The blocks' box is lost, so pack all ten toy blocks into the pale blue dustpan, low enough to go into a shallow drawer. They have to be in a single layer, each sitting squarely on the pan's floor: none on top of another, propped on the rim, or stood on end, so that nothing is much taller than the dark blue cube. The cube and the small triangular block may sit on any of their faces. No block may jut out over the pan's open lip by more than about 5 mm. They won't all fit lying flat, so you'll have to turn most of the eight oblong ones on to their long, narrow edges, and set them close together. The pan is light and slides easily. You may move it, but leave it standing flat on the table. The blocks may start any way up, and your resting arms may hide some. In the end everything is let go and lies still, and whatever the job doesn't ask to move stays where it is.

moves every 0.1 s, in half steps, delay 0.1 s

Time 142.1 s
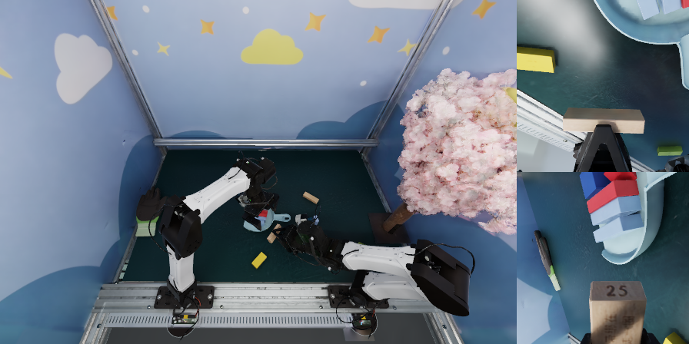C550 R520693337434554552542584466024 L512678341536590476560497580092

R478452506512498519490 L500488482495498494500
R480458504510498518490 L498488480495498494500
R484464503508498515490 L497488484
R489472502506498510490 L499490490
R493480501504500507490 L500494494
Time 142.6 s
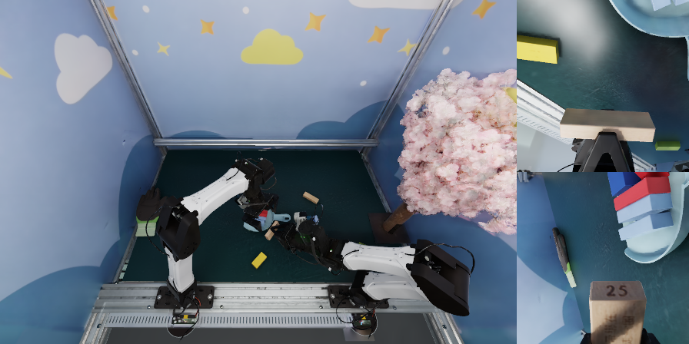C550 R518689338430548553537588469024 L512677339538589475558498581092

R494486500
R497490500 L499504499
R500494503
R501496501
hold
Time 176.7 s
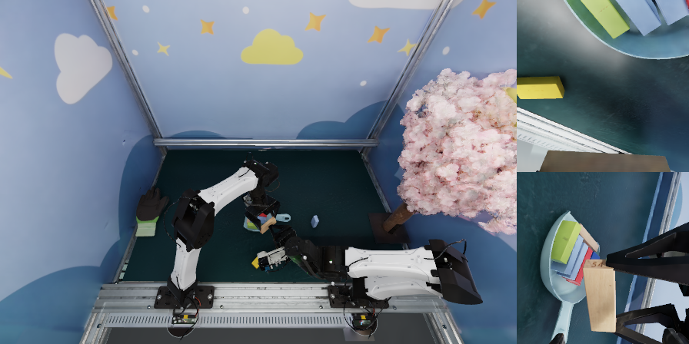C550 R509678325445552565472415545054 L509687344526592472571502570074

R493592456431486428500 L399530603528414544490
R503602452427484423500 L397548601527412546490
R508602445427484423500 L399558600528410547490
R511600443425482425500 L424556578522434534490
R512598438425482425500 L450554555517458522490
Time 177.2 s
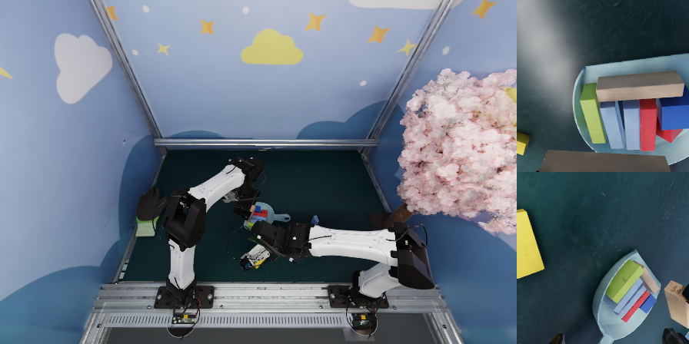C550 R498688321466588534443452567054 L492694361511599495528502596074

R522586443432484432500 L472548535510478515490
R530574447441486440500 L481542524506486510490
R545552455459490454500 L486530520504492507490
R549534465472492466500 L485526516501494507490
R548524473482494476500 L485522513499496508490
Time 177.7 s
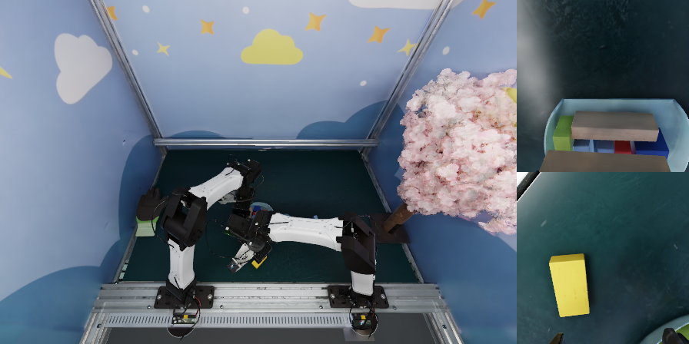C550 R495697316487599507431486572054 L490698364509600500520498598074

R541522483487496479500 L482522510499496508490
R533520486490496482500 L482522510498496510490
R533520489490496482500 L483522507498496510490
R529520490491496484500 L485520508497496508490
R522518494492498488500 L488516505497496505490
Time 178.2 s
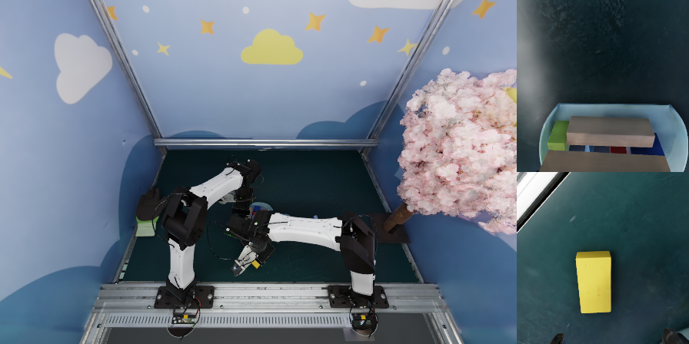C550 R498698314493600502430493571054 L489700365506600501519498598074

R513512497496500493500 L494508502
R506506498
hold
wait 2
R501524499 L499504499
R503546500499500501500 L496510498499498501490
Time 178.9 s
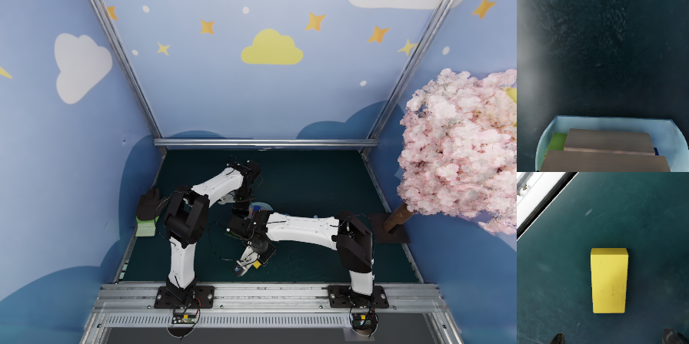C550 R499700314496600500429497571054 L488701365505600500518499598074

R501562501 L495518497
R494564502 L495524497
R485552508502500506500 L496530496
R483542507504498507500 L501532499
R483530507504498507500 L506532500
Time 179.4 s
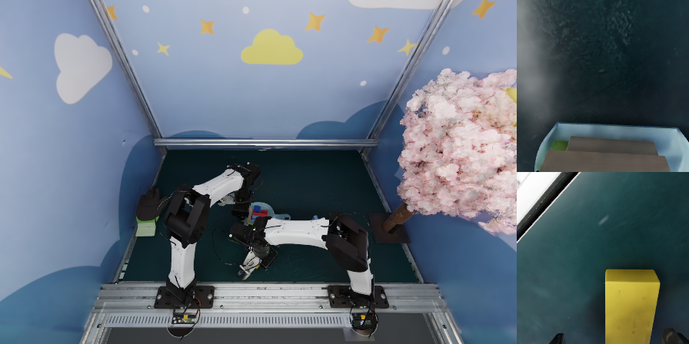C550 R501711313498600499429500571054 L488704364504600499517500599074

R487524506502500506500 L511532501
R490514506 L514530501
R493510504 L516528500
R494506502 L514526498
R497504503 L516524497
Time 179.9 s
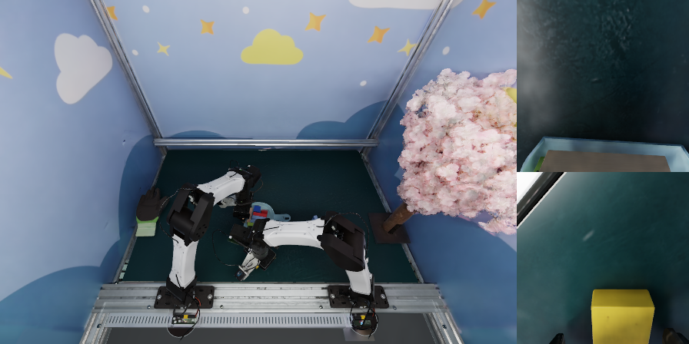C550 R500713313497600499429498571054 L488709366504600499515500599074

R497504503 L514520495
R497504503 L510516494
R497504503 L507510493
L506508492
L506506492
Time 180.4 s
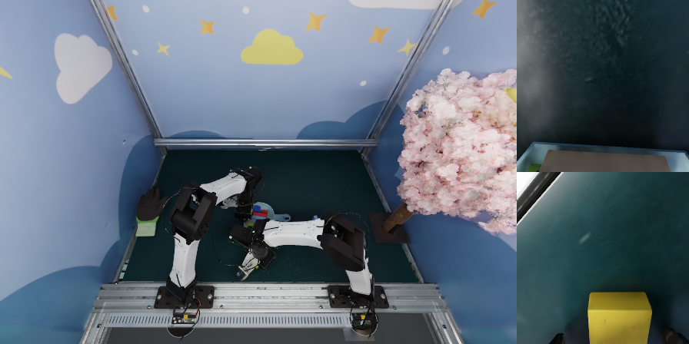C550 R500714313496600500429497571054 L490711366505600500515500599074

L506506492
L506506492
L503506495
L500504497
hold
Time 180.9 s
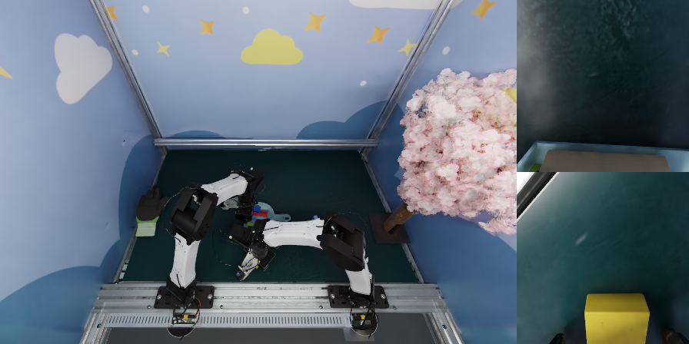C550 R500714314496600500429497571054 L490712365504600499516500599074

hold
hold
hold
R501500499500500500464 L500500500500500500514
R501500499500500500464 L500498500500500500506
R500498500500500500481
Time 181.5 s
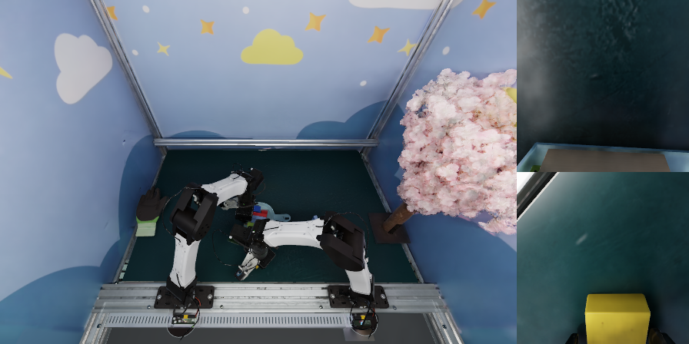C550 R500714314496600500429497571028 L490712365504600499516500599083

R500498500500500500491
R500498500500500500491
R500498500500500500491
hold
R500476500 L497494500
R500456500 L496488501
R500422500 L496478501
R496392501 L493468501
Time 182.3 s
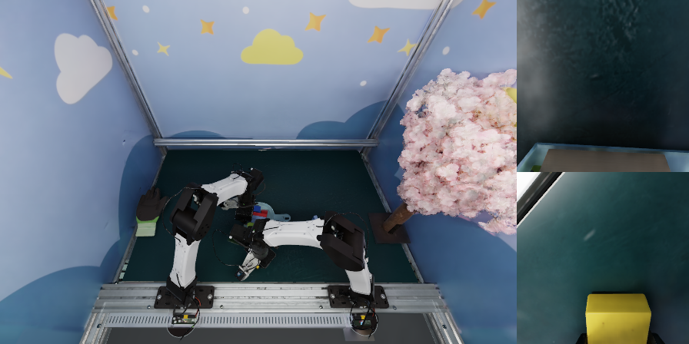C550 R501712313498600499429500571028 L490712365504600499516501599080

R501396510512502513490 L497448503
R509412516523504523490 L500430506
R521426527536508532490 L500414506
R519438539547510541490 L497406503
R508440552555514550490 L511404485501516492500
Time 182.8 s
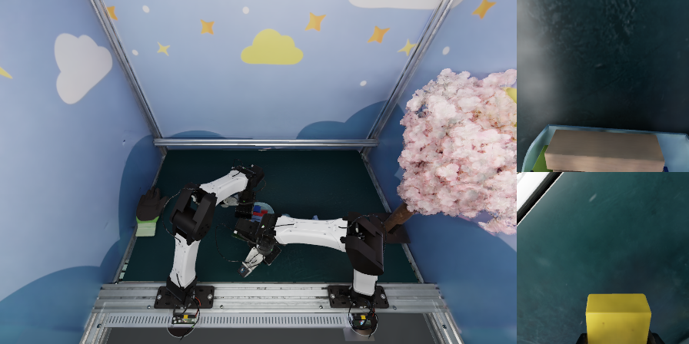C550 R505700315489599510431485571028 L490705365503600497516502599080

R495436561562514558490 L523404469497528484500
R486434566564516561490 L542400447490548474500
R483432568564516563490 L560394429484564466500
R479430567565516565490 L572394418481576461500
R480426565567516566490 L575398413481580458500
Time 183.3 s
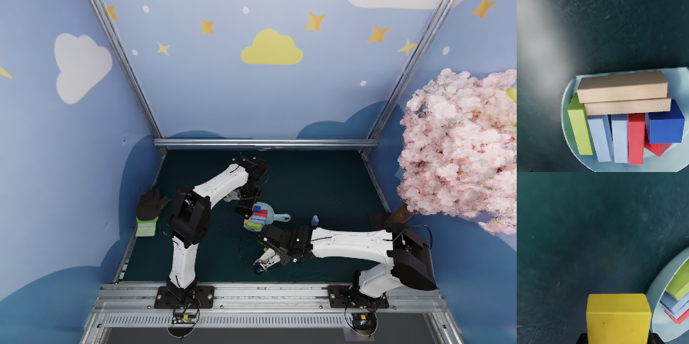C550 R513697322467585541444448564028 L498691358512599490540505591080

R479420567568516568490 L571410408479582458500
R479416567569516569490 L570418407477582456500
R475412559563514565490 L557434420480570462500
R474410552556512560490 L547456432479558468500
R469408541541508549490 L527478455484538479500
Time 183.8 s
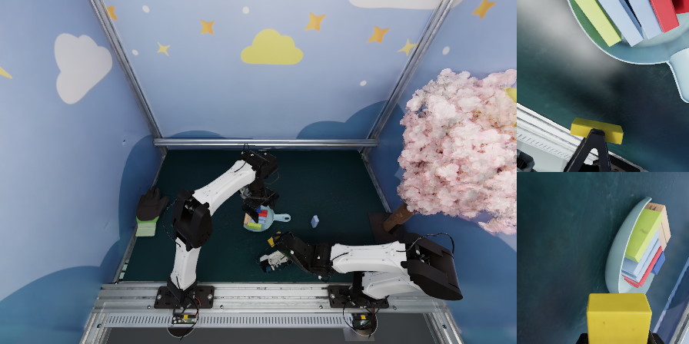C550 R516697329452559565463419546028 L511678344525592471576500564080

R470412532530506540490 L516486473490524485500
R473422524521506532490 L508486485494512490500
R481436517515506526490 L508486491498508491500
R485446513513506523490 L507486493498506491500
R488450511512504519490 L509486495499504493500
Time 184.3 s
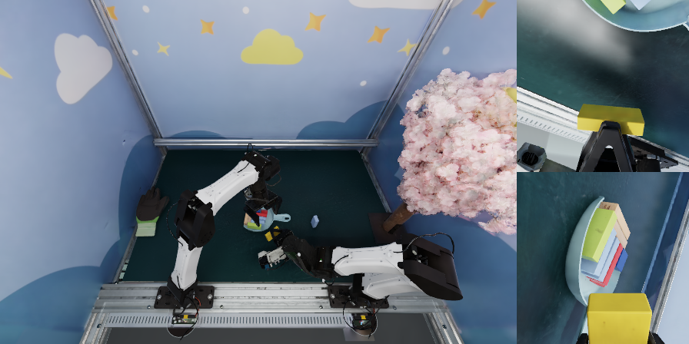C550 R513692332447547570472412539028 L512677340525590465582500558080

R490456509510504518490 L507488496499504493500
R493466507506502513490 L506492498
R496482504504502507490 L503496497
R499494501
hold
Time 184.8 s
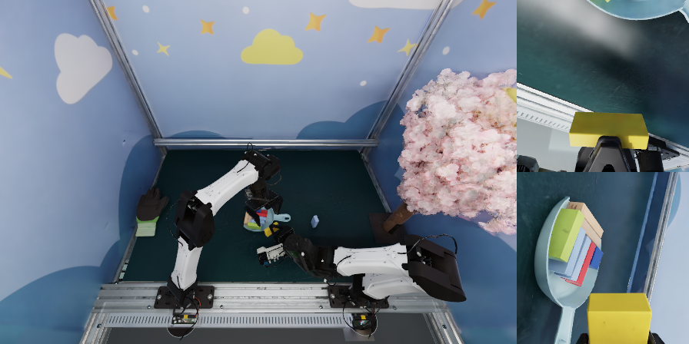C550 R512686333445540574480408535028 L513676340527589464583498556080

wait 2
L507514496499500499500
L515530492497500497500
L518542490
L518548487
L515538492
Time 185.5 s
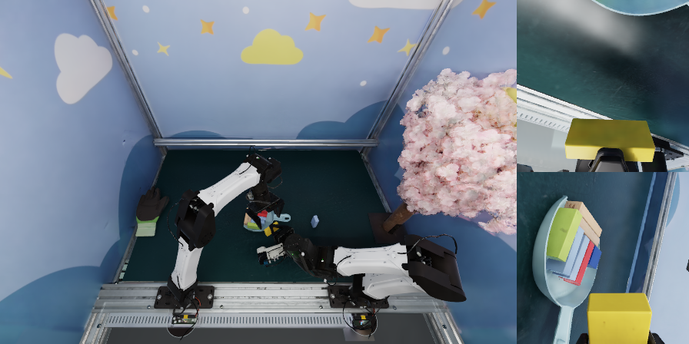C550 R512686333445540574480408535028 L514680338527588462584498555080

L513530497
L510520499503494497500
L506512500503494497500
L503506500503494497500
hold
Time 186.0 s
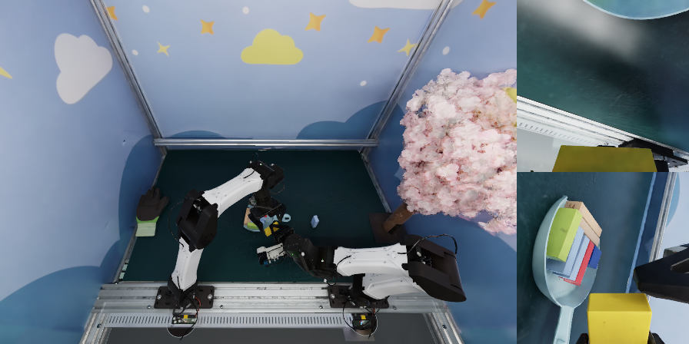C550 R512686333445540574480408535028 L516685337527588461584498555080

hold
L499494499
L499494499
L499492499
L500492500
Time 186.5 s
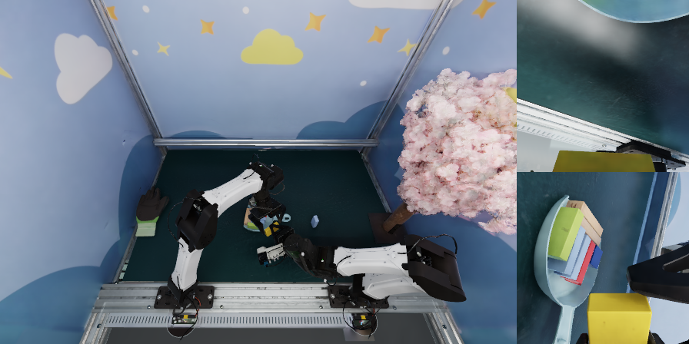C550 R512686333446540574480409535028 L516686337528588462583498556080

L500494500
hold
hold
hold
hold
L500502500499502501470
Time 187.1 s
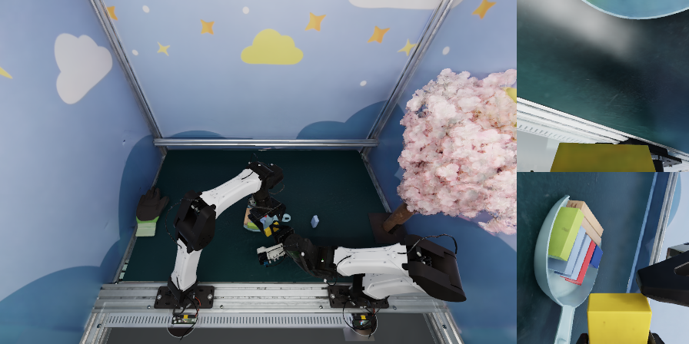C550 R512686333446540574480409535028 L516685337529588463582496557080

L499502499499502501470
L499502499499502501484
L500502500499500501492
L500502500499500501492
L500502500500500500492
R497498500500500500517
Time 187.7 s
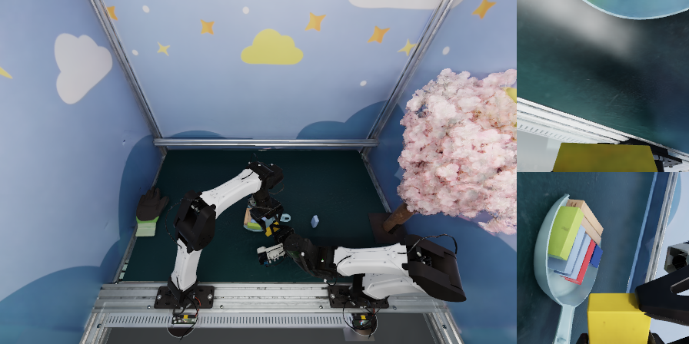C550 R512686333446540574480409535028 L516685337529588463582497557058

R499498501500500500517
R499498501500500500513
hold
R501504499
R503504500
R511498488 L497504503
R519492476 L495506507
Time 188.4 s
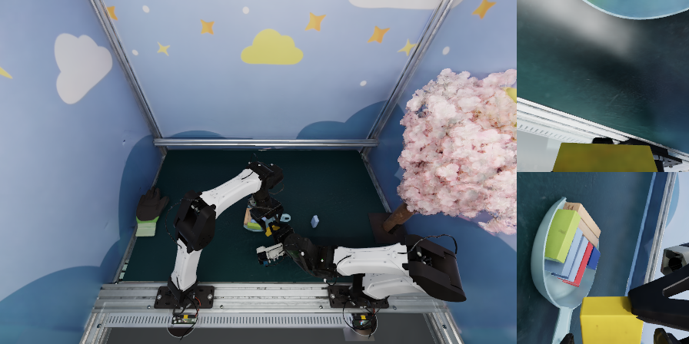C550 R512686333445540573480409535044 L516685337529588463582497557058

R528482462 L492508512
R538480458 L489512518
R557492477490520504534 L482510532504508502490
R570508494478534506534 L476510548510514505490
R593516511464556511518 L466508573519524510490
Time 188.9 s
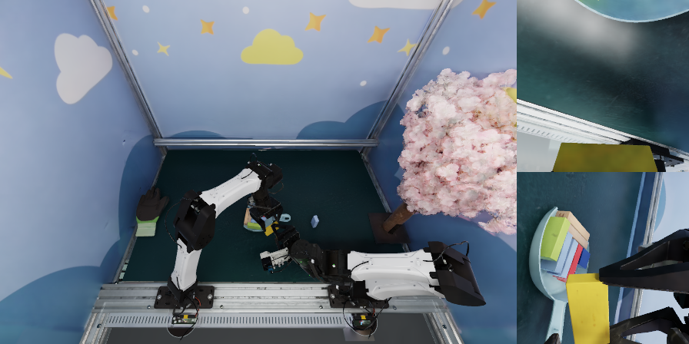C550 R516678327444539574486408538077 L515685339528589463584495554058

R604508515453568520500 L458506588526532512490
R612496518449580527500 L449508596530536516490
R621500519446584529500 L442514597532540518490
R627512516443586526500 L440524596531540520490
R630522511440586526500 L440530596531542520490
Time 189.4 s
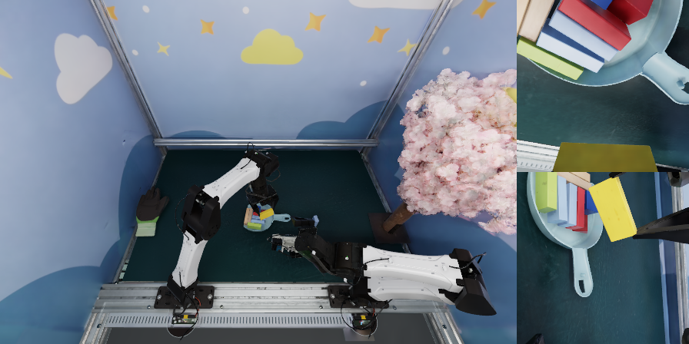C550 R532674333470554578524425561077 L510685355519595475593491536058

R625526502440582529500 L443534599531542520490
R619526496440580532500 L444538603533542519490
R612526491440578532500 L449540599532538518490
R604526488440576532500 L453542598532536515490
R597528486440574535500 L467540580526528512490
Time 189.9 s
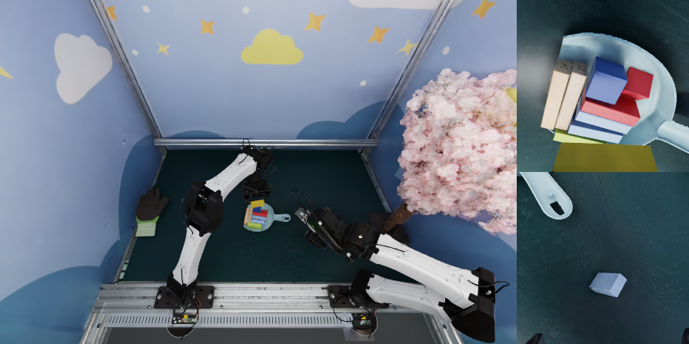C550 R554674339495573568567452557077 L502691368508599486599494515058

R592534483437572534500 L476540564522520510490
R588538481437570534500 L483540544515514508490
R580538482438566536500 L485544532509508508490
R559534480447554534500 L487538528507504505490
R542528479457542530500 L487534525507502505490
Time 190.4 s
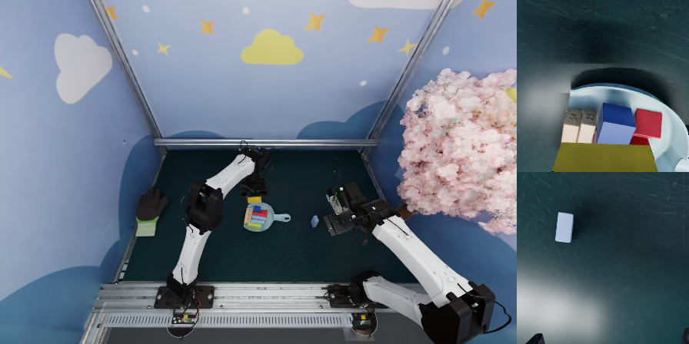C550 R580679344506593536598487517077 L499696374505600494600496503058

R514518477470520521500 L487528522507500505490
R498510480482508513500 L486522520505500506490
R493506483488500508500 L487514522504500504490
R495504486491500505500 L487512522504498504490
R497504487491500502500 L486512520504498504490
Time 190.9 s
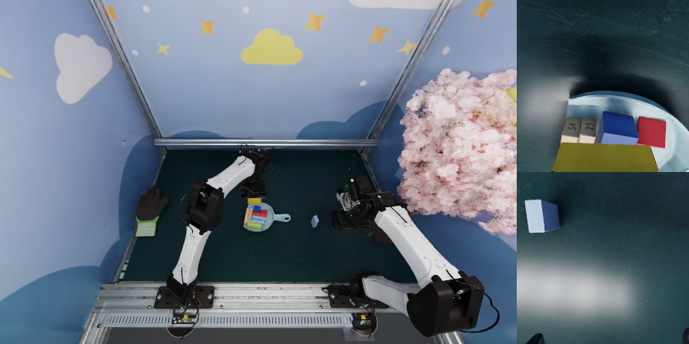C550 R582681343501596527599497509077 L499698374504600494600496502058

R498504489493500501500 L487512519504498504490
R499506490 L490508519505498503490
R501504492 L493506514
R500504494 L499500508
L501500504
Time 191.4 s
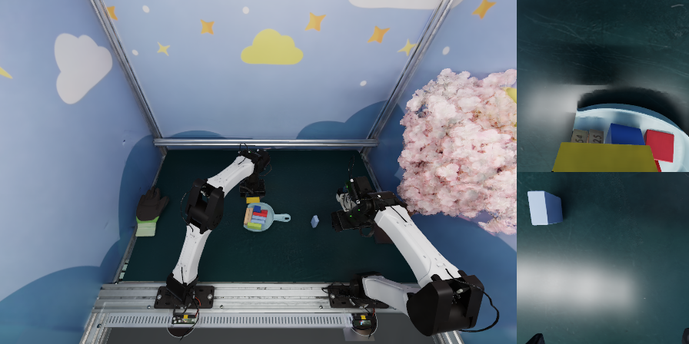C550 R582681342500597524600497510077 L498700377503600496600498503058

hold
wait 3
L499504499
L499510499501498499490
L497514497
L496518496
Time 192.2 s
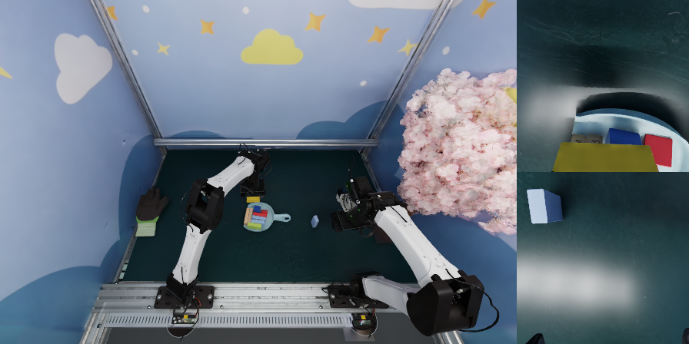C550 R582681341500597524600498509077 L498701377503600497600497503058

L497508497
hold
L497496497
L496496496
L498494494
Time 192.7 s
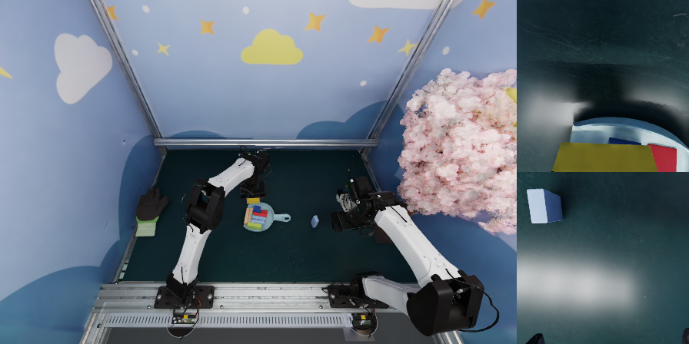C550 R582682341500597524600498509077 L498704377503600497600498503058

L499490499
L500498497
L502506496
L506514492
L510514494
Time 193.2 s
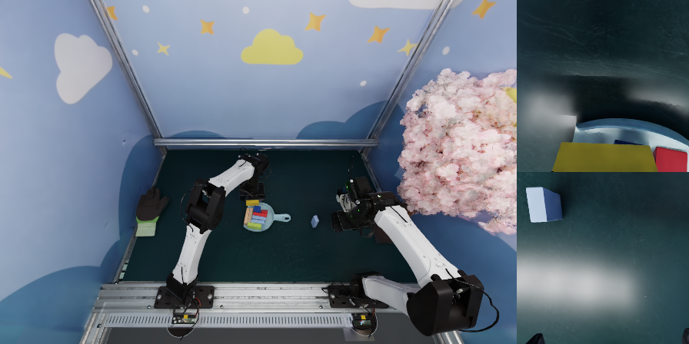C550 R582682341500597524600497509077 L497707376501600495600499503058

L514510495506500498490
L517506495507500496490
L518500500507500496490
L521498500507500496490
L521498500504502496490
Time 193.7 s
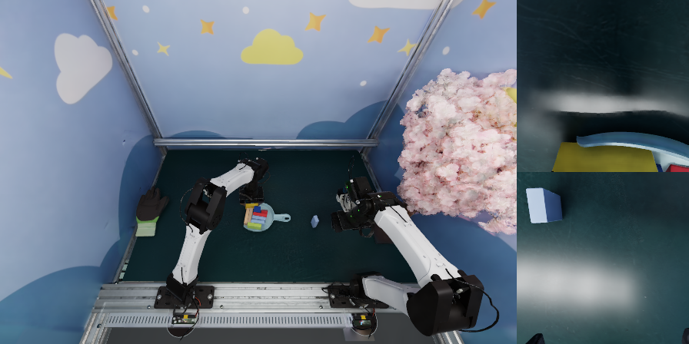C550 R582682341500597524600498509077 L497710375502600495600498505058

L519500497
L516498494
L515498492
L515498492
L515498492
L515498492
L513498494
L510498496
L506498498
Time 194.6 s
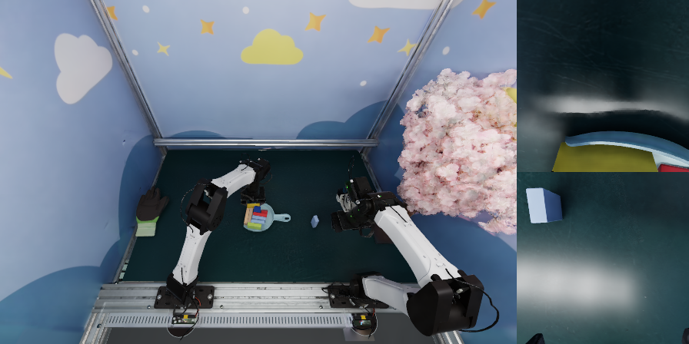C550 R582682341500597524600498509077 L498710375502600497600498503058

hold
hold
hold
L500498500500500500514
L500500500500500500506
hold
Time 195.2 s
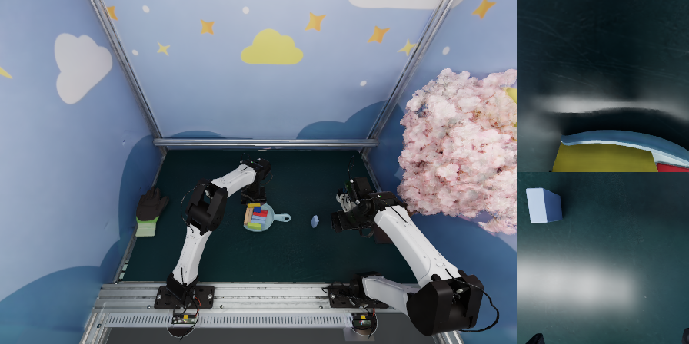C550 R582682341500597524600498509077 L499710375503600497600498504064

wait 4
L497494503
L498488504
L497478505
L498468507
L499448508
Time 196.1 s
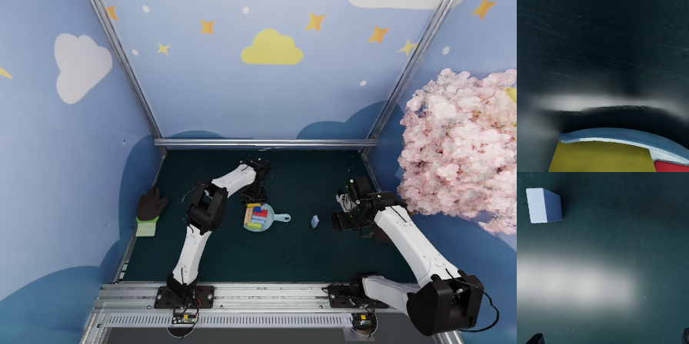C550 R582682341500597524600498509077 L499709375503600497600497504064

L498436507
L496428504
L493424498
L509440489507512496491
L527460479515526490491
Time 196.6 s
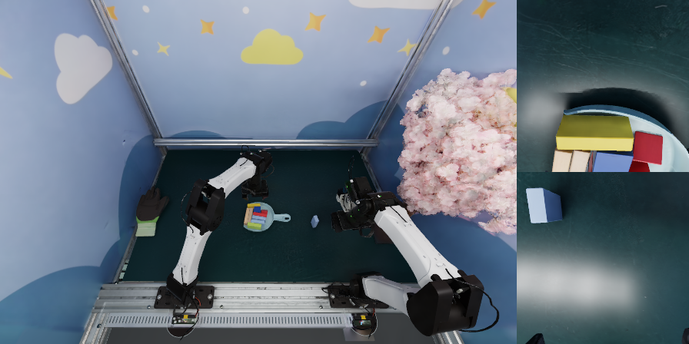C550 R582682341500597524600498509077 L500698376504600499600496503060

L556476467527546482495
L581482465536560474500
L604486475545570466500
L613486486551574461500
L617488493554574458500
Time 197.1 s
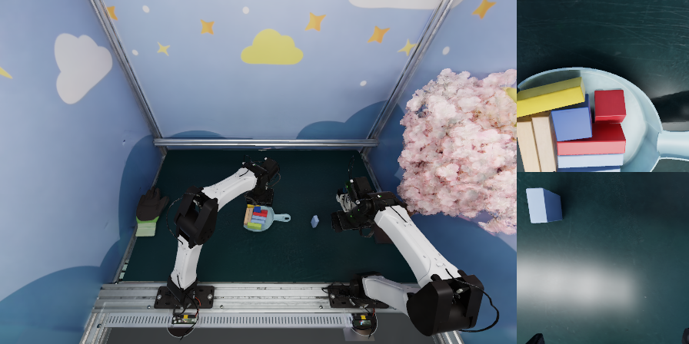C550 R582682341500597524600498509077 L511697364518598510594486469056

L619490496555576457500
L625488496558576454500
L628488494560578453500
L630486490560578453500
L631482488560578450500
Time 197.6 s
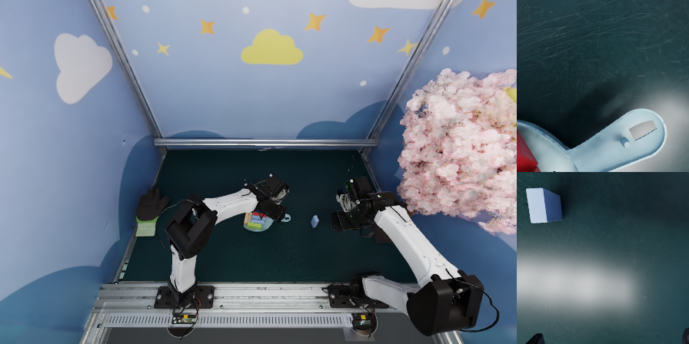C550 R582682341500597524600498509077 L528702356545587519567482428056

L633484487561578449500
L631494483560578450500
L614506484552568456500
L593514484543558464500
L561504494531540475500
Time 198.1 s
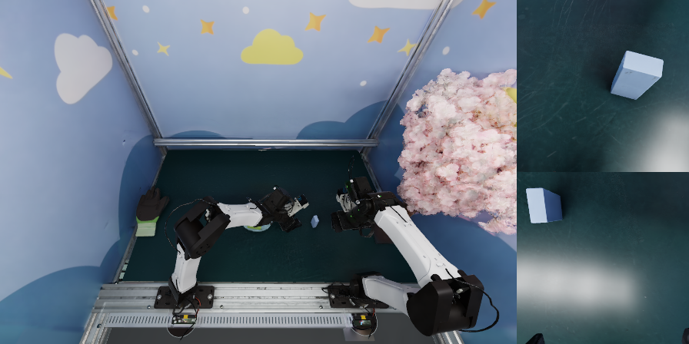C550 R582682341500597524600498509077 L546705351571568516528493404056

L541492501522526480500
L527492503515516487500
L520498504510510491500
L515506502507508493500
L514508504506508495500
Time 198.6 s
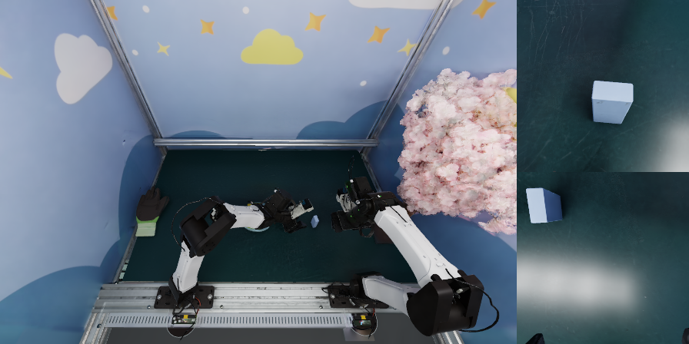C550 R582682341500597524600498509077 L550703351577562514519499402056

L510510502504506496500
L507506502
L505498503
L503496503
hold
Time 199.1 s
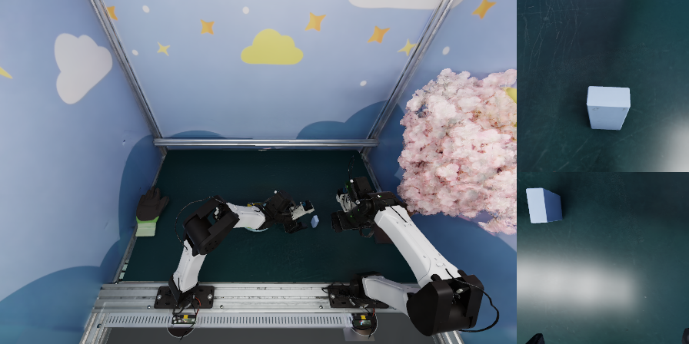C550 R582682341500597524600498509077 L551704351579560513516501401056

hold
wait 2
L517512504
L535524506499502501500
L548530509
L550528509
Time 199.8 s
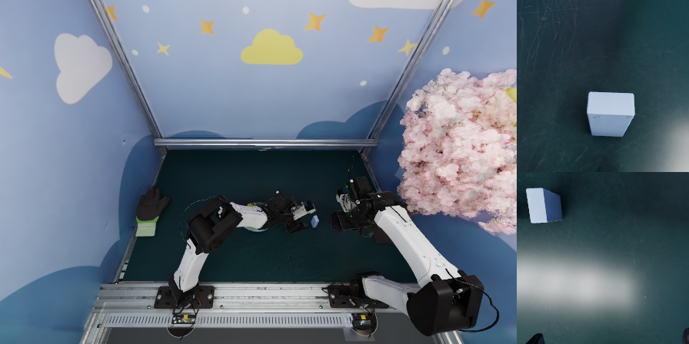C550 R582682341500597524600498509077 L555708352578561512515500401056

L543518507
L536512508
L526506509
L522504510
L514500509501494499500
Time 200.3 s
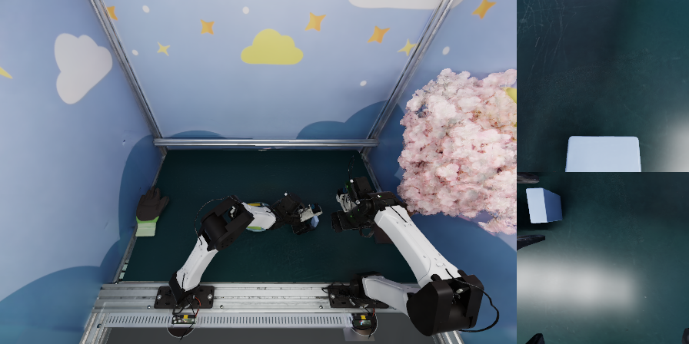C550 R582682341500597524600498509077 L561713352579561510512500401056

L509498508500494500500
L505496506500494500500
L505496506
L504496504
L504496504
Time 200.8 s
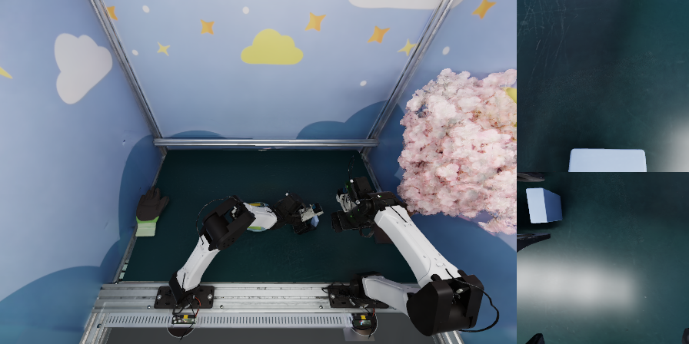C550 R582682341500597524600498509077 L562713353579561511513501401056

L503498503
hold
hold
hold
hold
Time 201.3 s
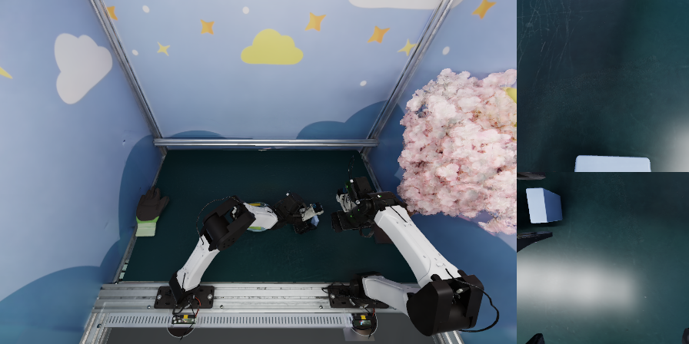C550 R582682341500597524600498509077 L563712353578561513515501401056

hold
L500500500500500500463
L500500500500500500463
L501500499500500500481
L501500499500500500492
